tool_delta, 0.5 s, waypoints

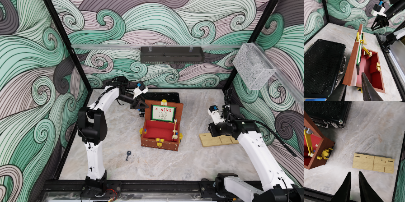R 318 692 397, -13 87 48, 97 0 25, 19. L -34 658 538, 88 46 -6, 5 -23 -97, 32. Camera 871, 0 76 65, 100 0 0

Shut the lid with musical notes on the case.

R500500500500500500501 L497545491515505550493
